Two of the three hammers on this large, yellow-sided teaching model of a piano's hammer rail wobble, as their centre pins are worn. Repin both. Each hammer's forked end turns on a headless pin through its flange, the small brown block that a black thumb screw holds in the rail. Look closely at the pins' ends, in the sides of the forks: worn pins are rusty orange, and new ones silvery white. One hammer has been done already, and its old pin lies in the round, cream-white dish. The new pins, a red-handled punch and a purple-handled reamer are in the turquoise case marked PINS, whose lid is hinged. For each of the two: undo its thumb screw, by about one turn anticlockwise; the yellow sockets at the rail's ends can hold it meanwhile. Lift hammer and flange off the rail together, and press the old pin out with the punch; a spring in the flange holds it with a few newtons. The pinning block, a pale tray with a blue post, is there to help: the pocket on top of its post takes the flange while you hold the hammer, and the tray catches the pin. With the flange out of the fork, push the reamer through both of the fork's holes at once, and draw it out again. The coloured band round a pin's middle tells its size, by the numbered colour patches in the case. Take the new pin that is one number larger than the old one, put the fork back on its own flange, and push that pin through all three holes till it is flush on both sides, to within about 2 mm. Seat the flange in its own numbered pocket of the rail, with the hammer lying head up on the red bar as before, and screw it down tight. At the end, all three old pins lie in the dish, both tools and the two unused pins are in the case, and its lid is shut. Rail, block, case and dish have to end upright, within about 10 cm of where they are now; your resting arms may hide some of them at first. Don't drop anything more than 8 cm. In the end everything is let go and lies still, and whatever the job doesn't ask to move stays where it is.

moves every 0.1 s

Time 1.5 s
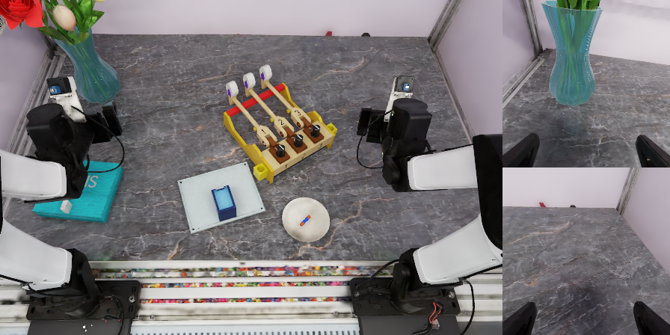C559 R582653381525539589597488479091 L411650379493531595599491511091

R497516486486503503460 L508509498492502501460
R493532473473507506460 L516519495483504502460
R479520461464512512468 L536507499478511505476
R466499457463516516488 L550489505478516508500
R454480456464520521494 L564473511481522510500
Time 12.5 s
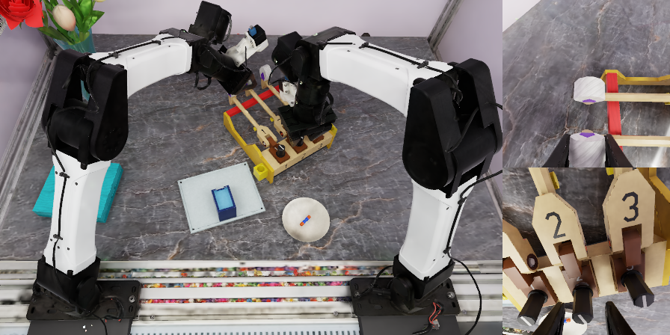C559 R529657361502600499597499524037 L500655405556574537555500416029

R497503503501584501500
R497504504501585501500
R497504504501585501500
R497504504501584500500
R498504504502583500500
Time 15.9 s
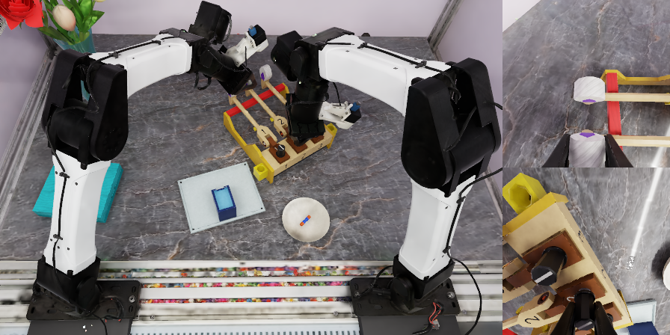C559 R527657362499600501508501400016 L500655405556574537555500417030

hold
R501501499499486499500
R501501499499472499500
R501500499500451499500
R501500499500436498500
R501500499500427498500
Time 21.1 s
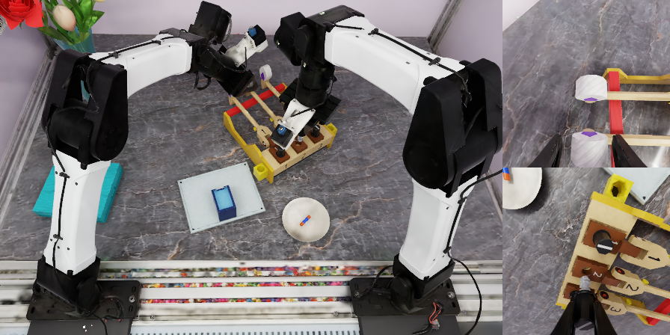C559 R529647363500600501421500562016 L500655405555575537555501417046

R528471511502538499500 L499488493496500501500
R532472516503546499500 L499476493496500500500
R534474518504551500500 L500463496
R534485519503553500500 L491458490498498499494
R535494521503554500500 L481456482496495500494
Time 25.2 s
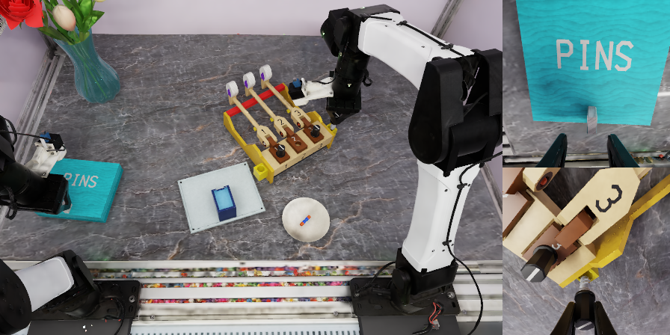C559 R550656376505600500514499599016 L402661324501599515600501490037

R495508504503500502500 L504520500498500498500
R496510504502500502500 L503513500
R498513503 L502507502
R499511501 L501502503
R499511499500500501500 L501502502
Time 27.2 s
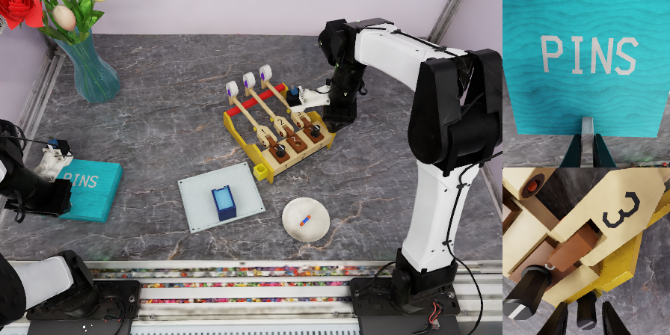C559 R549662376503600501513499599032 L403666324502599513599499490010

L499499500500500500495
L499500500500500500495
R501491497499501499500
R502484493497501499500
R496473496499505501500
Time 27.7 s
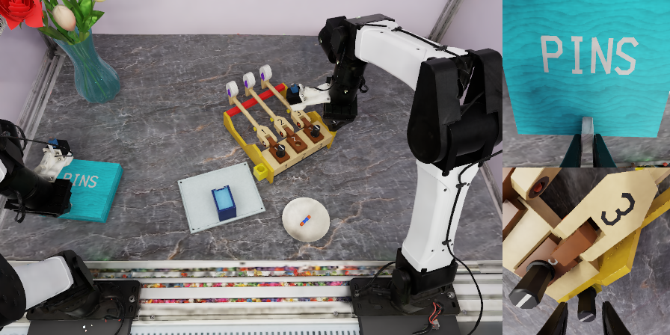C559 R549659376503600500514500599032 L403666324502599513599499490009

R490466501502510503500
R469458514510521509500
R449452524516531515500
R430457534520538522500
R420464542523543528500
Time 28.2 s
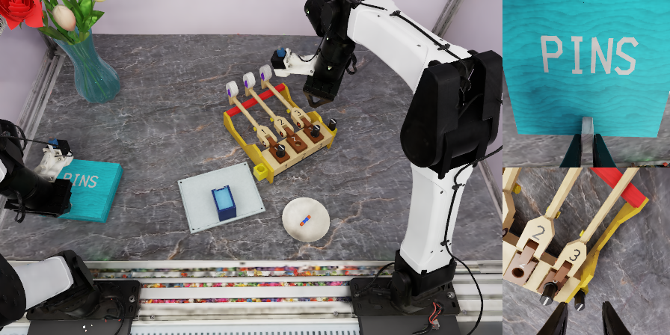C559 R534645384492599515540490591032 L403666324502599513599499490009

R420484543521545532500
R421499544519545534500
R436518534513538530500
R449530526509531525500
R470534514503522516500
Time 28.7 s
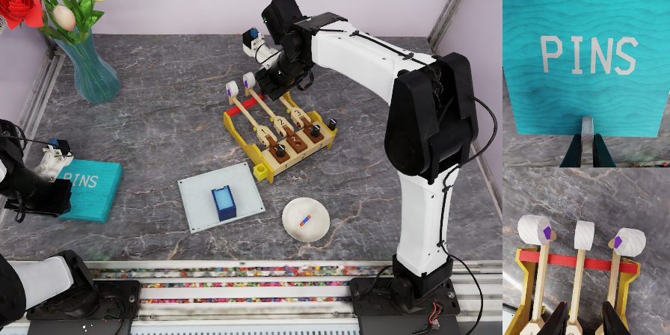C559 R510651392475590536577496564032 L403666324502599513599499489009

R485532506501514509500
R492516506502508505500
R494504507504505504500
R493498508505503504500
R494497507504502503500
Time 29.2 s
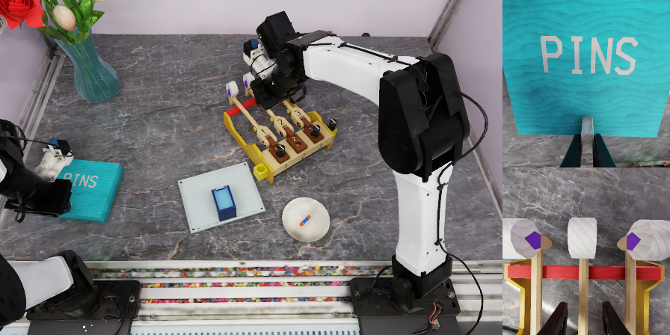C559 R508658392475590536582500557032 L403666324502599513599499489009

R495498505504502502500
R495499504503501502500
R496499503503501501500
R498499502
R499499502
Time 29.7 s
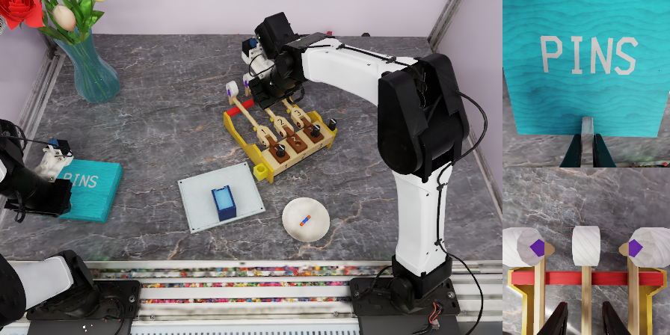C559 R507658393473588538583501556032 L403666324502599513599499489010

R501499502
R502499501
hold
hold
hold
hold
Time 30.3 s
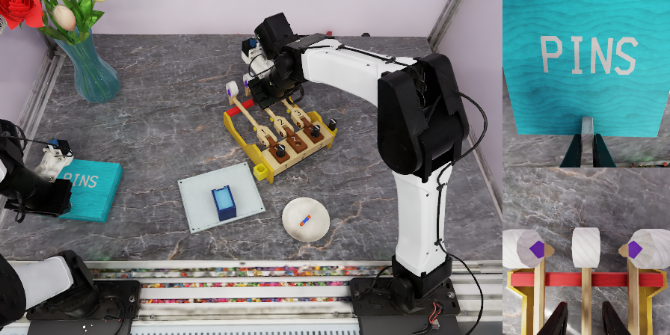C559 R507658393473588539583501556032 L403666324502599513599499489010

hold
R499504504503500501500 L505498498
R497510508506500503500 L510497496499499500491
R498513505505500502500 L518497496
R498511504503500501500 L526497496
R498506504 L534499495
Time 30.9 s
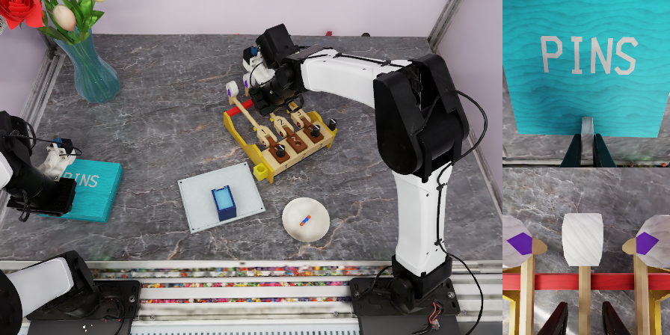C559 R507662393473587541583500556032 L405664323496599513599506491010

R498506503501500501500 L540501495501501495491
R499507501 L546503495501502492491
R499505501 L548504494500503491491
R499504501 L544506493499504490491
R499505500 L538508492499505490491
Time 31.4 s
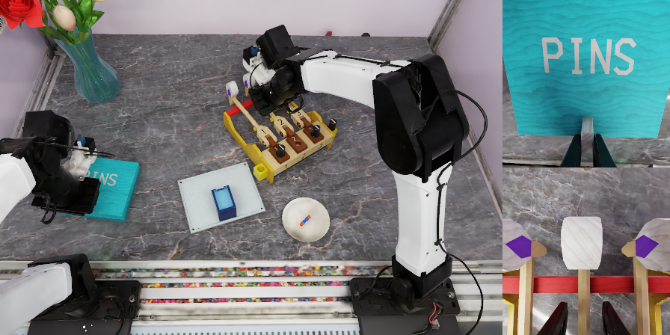C559 R507663394473587541583499556032 L415664324493599515599509490010

R499505501 L529507491498504490491
R499505500 L524507492498505490491
R499504500 L522507493498507490491
R499504500 L522507493498507490491
R500504500 L522507492498507490491
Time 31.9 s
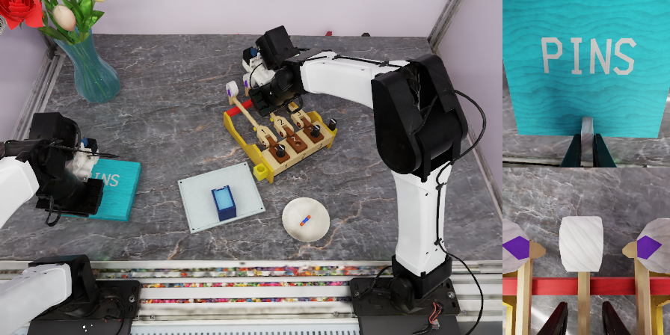C559 R507664394473587541583499556032 L416664324493599516599509493010

R500502500 L522507492497508490491
L522506492497508490491
L521506493497508490491
L521506493497508490491
L522506493498508490491
L521506494498508490491
L521506494498508490491
L522506493498508490491
R500500500 L500500500500500500491
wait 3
R500500500500500500492 L502500499500501498491
R500500500500500500492 L502500499500501497492
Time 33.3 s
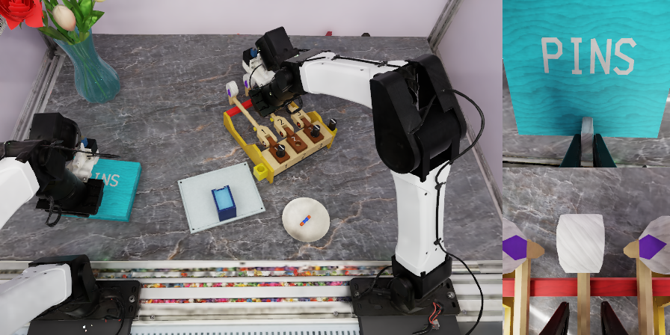C559 R507664394473587541583500555027 L416664323493599516599508493009

R500500500500500500484 L503500499500502496492
R500500500500500500485 L503500500500502495492
R500500500500500500487 L503499500500502494492
R500500500500500500491 L502498500501502493491
R500500500500500500492 L502497501501502492491
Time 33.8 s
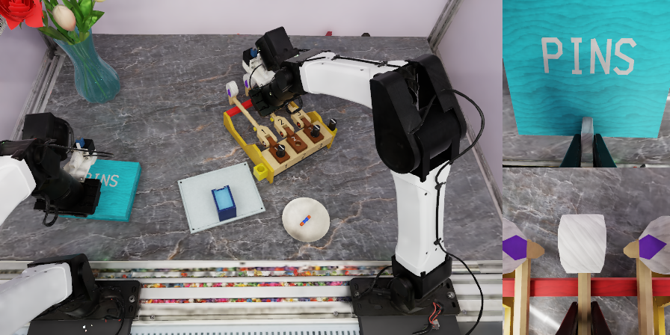C559 R507664394473587541583500555009 L416665323497599515600503494009

R500500500500500500495 L502496501501502492491
R500500500500500500495 L502496501501503493491
L502494502502504493492
L502494502502504494491
L503494502502503493491
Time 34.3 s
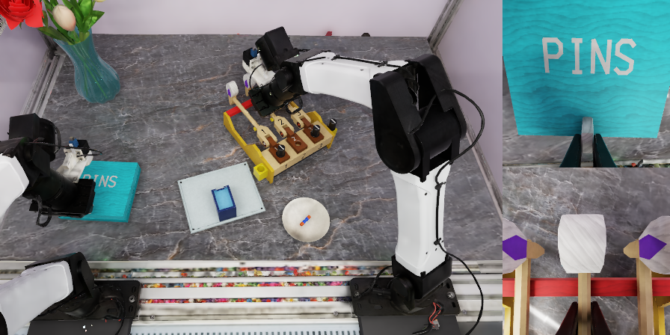C559 R507664394473587541583500555009 L415665323504599515600497494009

L507495501501504495491
L512496500501506497491
L516496499501508498491
L519496499502509497491
L519497500503507497491
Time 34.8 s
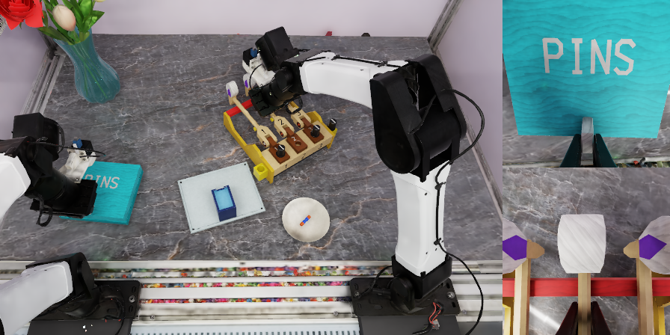C559 R507664394473587541583500555009 L416664323502599514599499489010

L519498501503506496491
L517500501503504497491
L514502500502503498491
L514504499502503498491
L514506498501503498491
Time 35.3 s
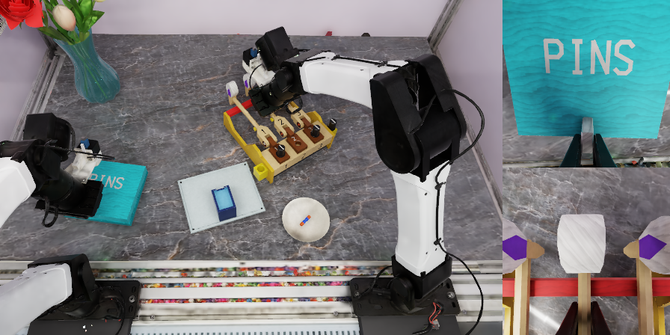C559 R507664394473587541583500555009 L418664323499599515599503487010

L515507498501503497491
L515507498500504496491
L515508498500504495491
L514508498500505494491
L514507498500505494491
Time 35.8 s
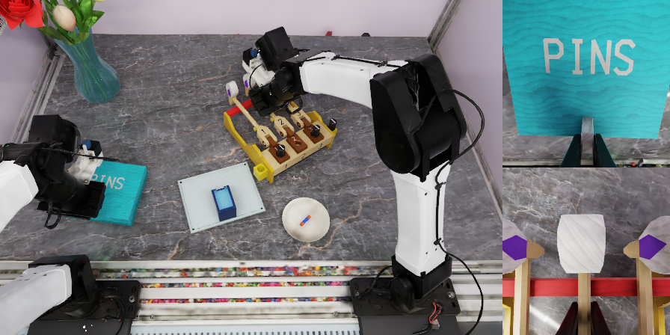C559 R507664394473587541583500555009 L418664322497599516599505488010

L514507499500505494491
L514507499500505494491
L514507499500505494491
L514507499500505494491
L514507499500505494491
L514507499500505494491
L514507499500505494491
L514507499500505494491
L514507499500505494491
L514507499500505494491
R501498498 L516506498500506493491
R502495497498500499491 L517505498500506492491
R503492495 L519504498500506491491
R504488493497500498491 L521503498500507489491
R506477490495500497491 L524502498501507488491
R508465487494500496491 L526500498501508487491
R508445489495501496491 L527499498501508486491
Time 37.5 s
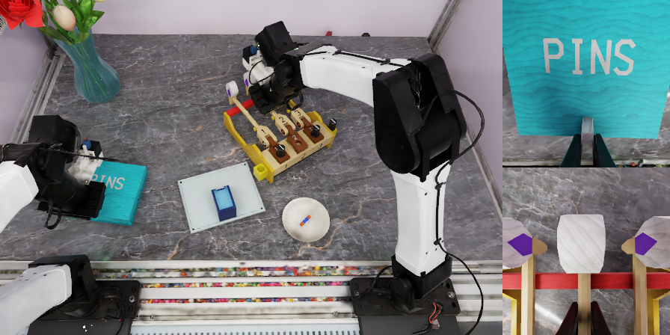C559 R508661393475589537583500555009 L419664322497599516599505488010

R509430489496502497491 L529498498502508485491
R495422484500506499491 L528498498502508486491
R483423476503510499491 L526497499502508487491
R467442461503512500491 L520497499502506490491
R457459454503514501491 L517497500502505491491
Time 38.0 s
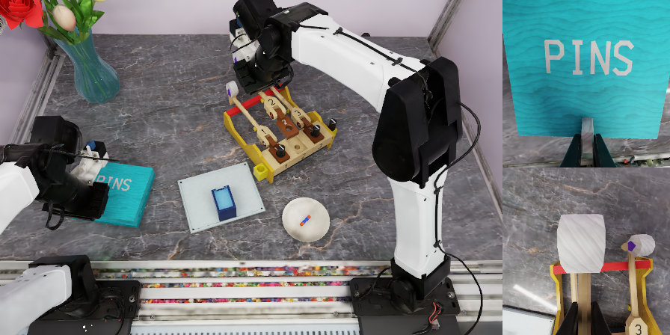C559 R498641386479590539587499550009 L422664322503599516599500486010

R455478453502516502491 L517497500502505491491
R457488459503517503491 L517497500503505491491
R461503468503517505491 L514498501503504493491
R463521474503516505491 L510499502502502494491
R471537481501513503491 L505501504502500496491
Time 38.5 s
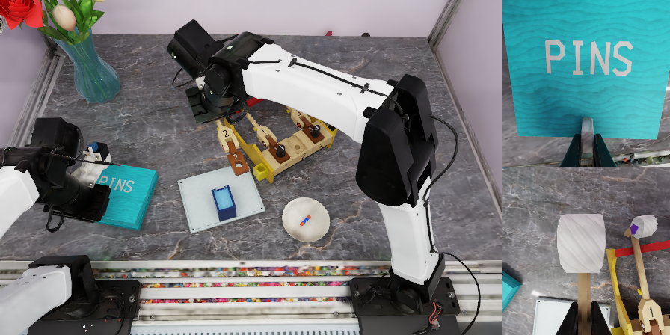C559 R478643368480589542592502539009 L423664321504599517598499482010

R478549484500511501491 L502503504502498498491
R488542491500508500491 L500504504502498499491
R493530497501506500491 L497505504502497500491
R498517501502504500491 L497506504
R500513503502503500491 L497507503500497500491
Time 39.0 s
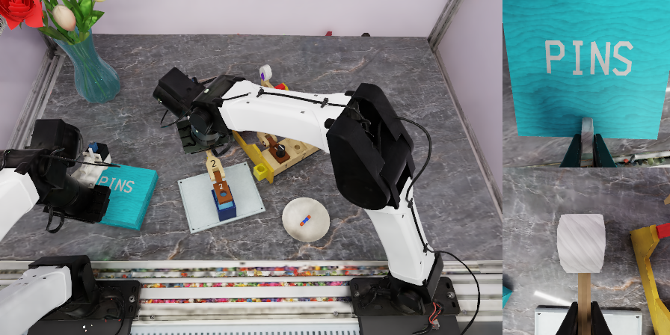C559 R474659362484590540594502534009 L423664321504598518598500482010

R502509502502502499491 L497506503
R502505502 L497506503
R501501502 L497506503
R501500502 L497506503
R502500501 L497506503
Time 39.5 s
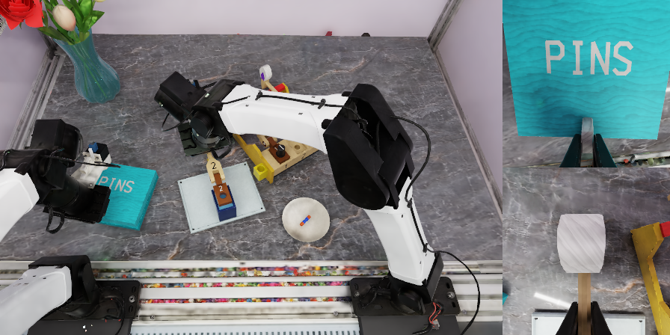C559 R474661363484590541595502532009 L423664321504598518598500482010

L498505504
L498505504
L497505504
L497505504
L498505504
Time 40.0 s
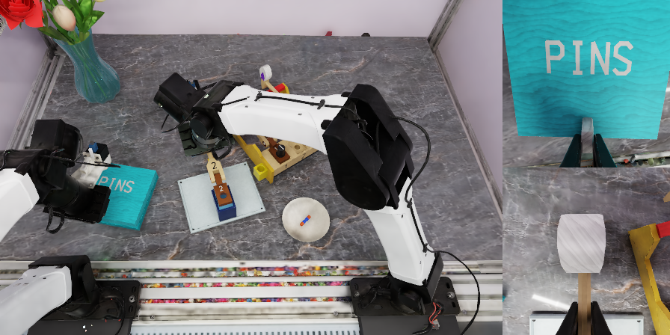C559 R474661363486590542595500532009 L423664321504598518598499482010

L498504504
L498504504
L497504504
L498504504
L498503504
L498503504
L498503504
L499497498495499501508
L501491492490500501500
L502479499489500501500
L502467505491499502500
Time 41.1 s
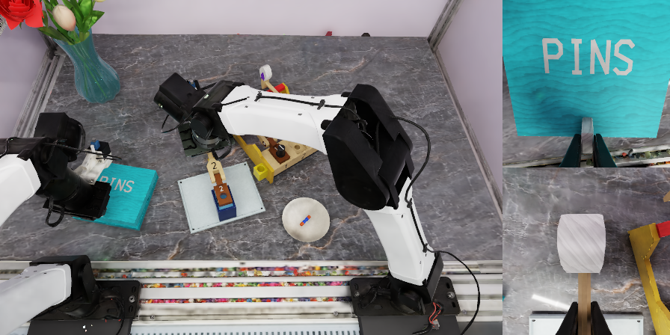C559 R474661363486590542595500532010 L423663322504599510598498482010

L504459516493499502500
L505452526496499502500
L506455536497499501500
L507459543498499501500
L508467548497499502500
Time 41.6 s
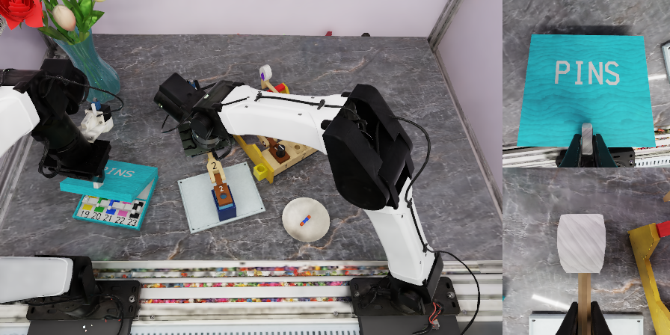C559 R474661363486590542595500532010 L425647334503600501598497482010

L509473553497499502500
L509483556496499503500
L509491557494500503500
L508502555493500504500
L507510552491500504500
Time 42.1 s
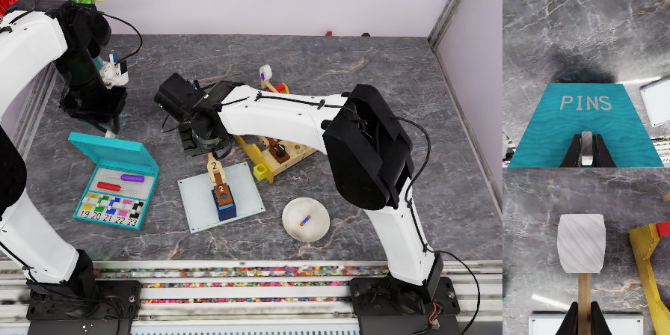C559 R474661363486590542595500532010 L430643359503600496598496482010

L505514541491500505500
L503515531492500505500
L500511519494500505500
L499508512495500505500
L498504505496501505500
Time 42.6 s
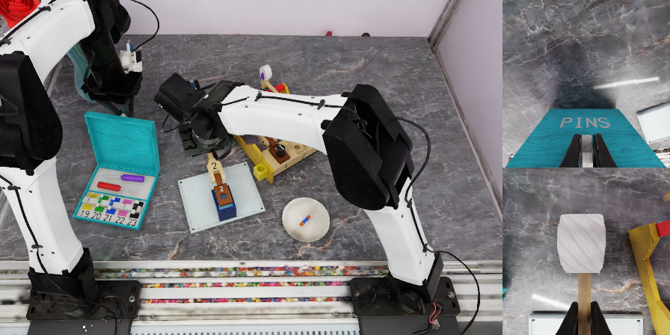C559 R475661363486590542595500532010 L432649372503599490598495483010

L497502502498501505500
L496500500498501505500
L496500499498501505500
L496500499499501505500
L496499499499501505500
L496499499499501504500
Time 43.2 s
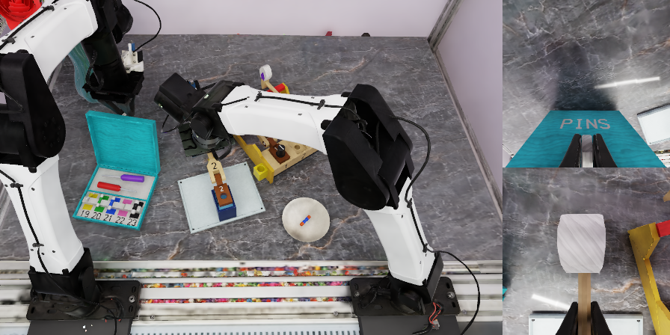C559 R475661363486590542595500532010 L432649373502599489598496483010

L496499499498500504500
L496499498499500503500
L496498498
L496498497
L496498497
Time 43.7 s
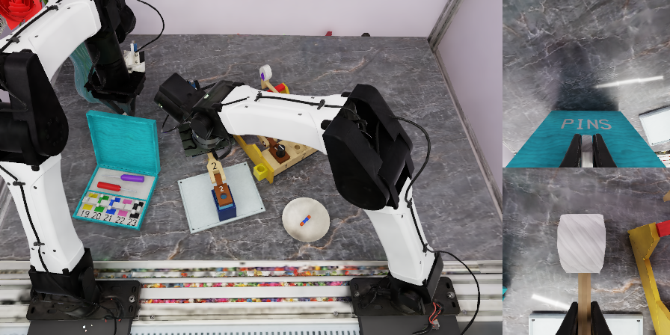C559 R475661363486590542595500532010 L432649373500599489598498482010

L497498497
L497498497499499501522
L497498497499500501522
L498498497499500500514
L498498498
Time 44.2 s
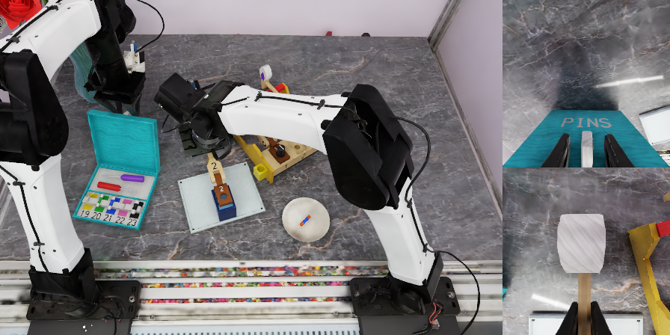C559 R475661363486590542595500532010 L432649373500599488598498482031

L498498498
L499499498
L499490498500500500500
L499482498501500500500
L501468502510502499500
L502458506518503497500
L499463487517515494491
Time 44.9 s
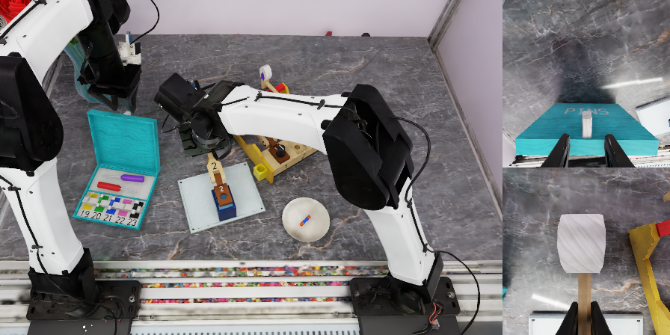C559 R475661363486590542595500532010 L432641371501600495598498480030

L496475468513527491491
L493492453507537491494
L491500451505541490500
L492503456505543489500
L494502460507545488500
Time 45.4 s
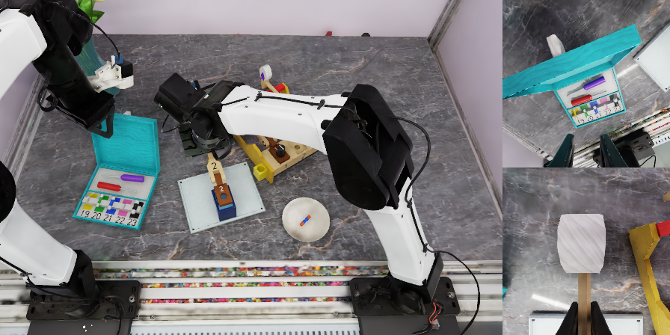C559 R475661363486590542595500532010 L427636349509600497581491442023

L496501470509545488500
L497501475511546488500
L497504487513546489500
L496507495515546489500
L495524507517546490500
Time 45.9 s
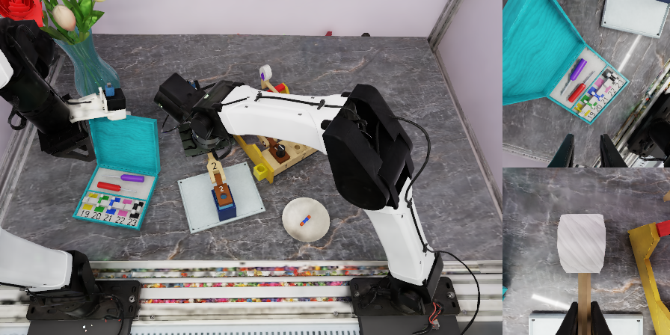C559 R475661363486590542595500532010 L423638339519598498541491409023

L494539516518546490500
L493555519517544490500
L492563523516541490500
L494560520512533491500
L497552516510526492500
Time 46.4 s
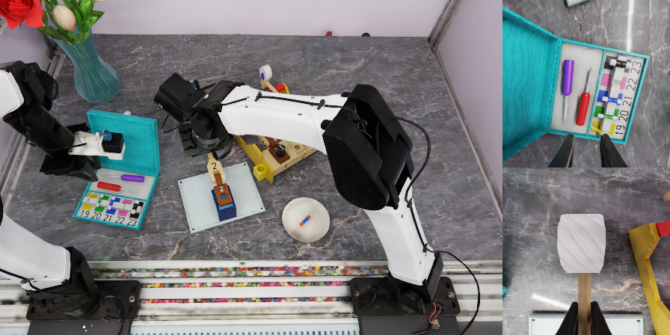C559 R474661363486590542595500532010 L419659340528596495495496400023

L500537510508517494500
L502528504505510494500
L503517503503505495500
L503511504502502495500
L503507504502501495500
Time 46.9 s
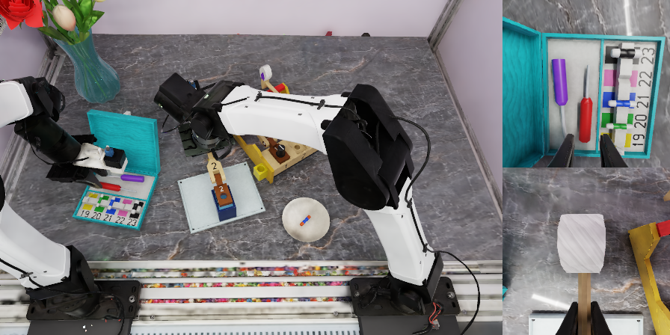C559 R474661363486590542595500532010 L419666340529595494483499401023

L504506503501500495500
L504505502501499495500
L504505502501499496500
L503505501501499496500
L503503500
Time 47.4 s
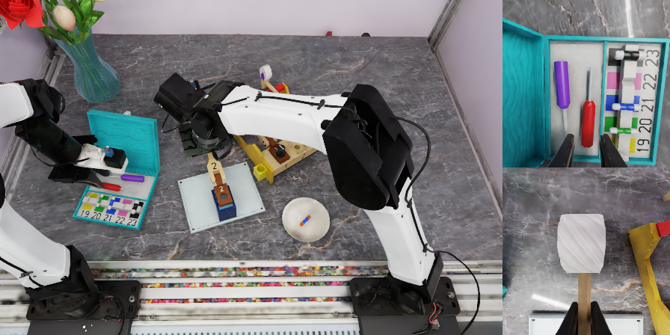C559 R474661363486590542595500532010 L419667341532594495483501401023

L501502500
L501500500
hold
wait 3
L499502501
L498505502
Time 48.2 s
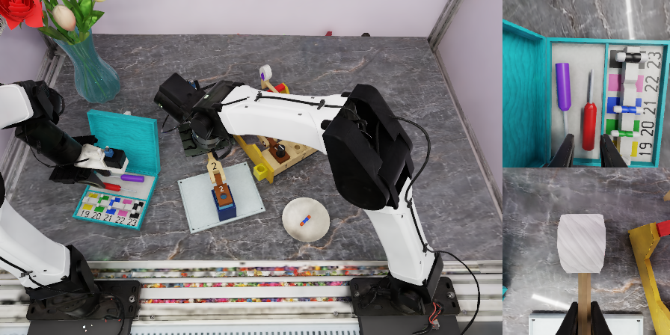C559 R474661363486590542595500532010 L420668341534594496483501401023

L498508502500499501500
L497509502
L498510502
L498511503
L498511501499500501500
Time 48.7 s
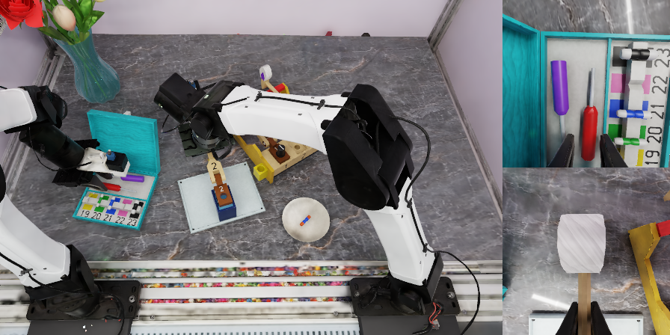C559 R474661363486590542595500532010 L420671341534594495484501401023

L499510499
L499506500
L498503500
L498501501
L498501501
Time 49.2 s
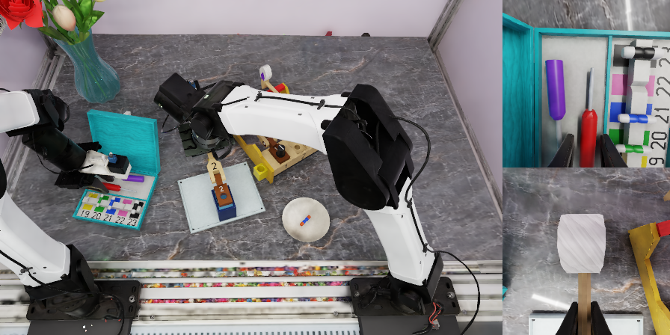C559 R474661363486590542595500532010 L420673341534594495484500401023

hold
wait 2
L499500500499499501477
L499500500499500501477
L498500500500500501488
L498500500500500501488
